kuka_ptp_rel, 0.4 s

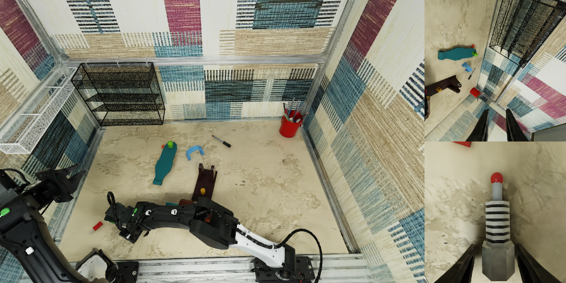R joints 76 142 117 -40 5 9, 153 251 17, 17 38 -91, 91 -41 0, 53. L joints 47 48 65 -61 58 -76, 229 335 339, 87 -31 -38, 47 31 83, 21. Camera -122 -65 881, 63 0 -77, -3 -100 -2

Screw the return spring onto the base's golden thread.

R: PTP_REL {A1 0.24, A2 0.08, A3 0.22, A4 -0.17, A5 0.25, A6 0.19}
R: GRIP(11.2)
L: GRIP(20.2)
